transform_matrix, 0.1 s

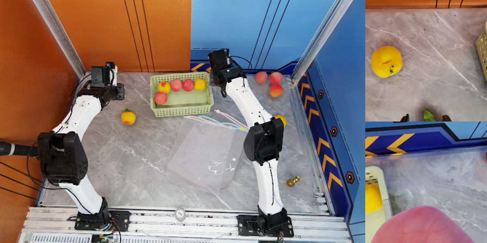R 569 -158 186, 66 -17 -73, -15 -98 10, 55. L 503 298 173, 69 -1 -72, -1 -100 0, 27. Camera -99 -11 933, 51 3 -86, 3 -100 -1
right matrix: 0.734 -0.150 0.662 0.569 -0.045 -0.984 -0.174 -0.158 0.678 0.098 -0.729 0.186; gripper: 0.055
left matrix: 0.723 -0.011 0.691 0.503 -0.006 -1.000 -0.010 0.298 0.691 0.003 -0.723 0.173; gripper: 0.027

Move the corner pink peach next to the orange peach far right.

right matrix: 0.703 -0.151 0.695 0.574 -0.062 -0.986 -0.152 -0.185 0.708 0.064 -0.703 0.191; gripper: 0.051
left gripper: 0.026
